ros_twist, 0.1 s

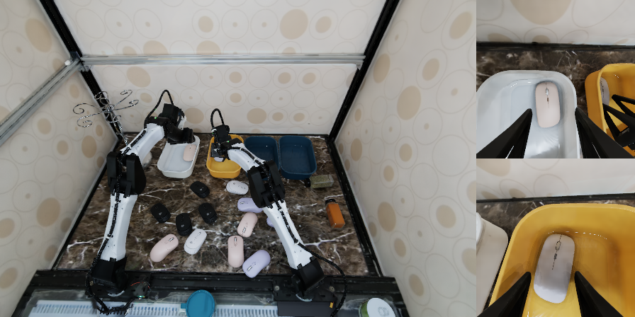R 585 7 45, 62 21 -75, 10 -98 -19, 63. L 606 170 98, 50 -23 -83, -10 -97 21, 63. Camera -167 -97 858, 66 2 -75, 2 -100 0

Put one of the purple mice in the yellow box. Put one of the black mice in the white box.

right_twist: {linear: {x: -0.230, y: -0.152, z: 0.288}, angular: {x: -0.06, y: -0.23, z: 0.68}}
right_gripper: {position: 0.084}
left_twist: {linear: {x: -0.247, y: -0.015, z: 0.121}, angular: {x: 0.11, y: -0.03, z: 0.29}}
left_gripper: {position: 0.086}
